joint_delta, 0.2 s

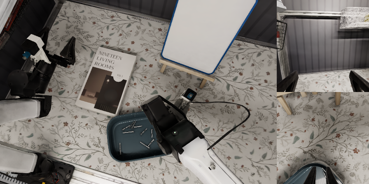R joints 48 97 68 -43 28 63, 301 -83 104, 52 -9 -85, -31 -95 -9, 16. L joints 12 97 27 86 20 -3, 421 339 230, 96 -13 26, -13 -99 -2, 90. Camera 136 -5 750, 31 8 -95, 27 -96 0

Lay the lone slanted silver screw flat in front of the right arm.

R566621672286406698499
